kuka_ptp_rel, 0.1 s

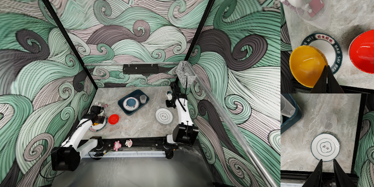R joints -11 81 78 -69 -5 -16, 298 -344 206, 32 3 -95, 9 -100 0, 28. L joints -1 57 38 -52 -12 8, 206 329 100, 32 18 -93, -10 -97 -22, 4. Camera -135 -70 894, 65 0 -76, -1 -100 -1

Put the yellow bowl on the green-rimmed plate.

R: GRIP(27.7)
L: PTP_REL {A1 0.07, A2 0.04, A3 0.02, A4 0.03, A5 0.03, A6 0.07}
L: GRIP(0.0)
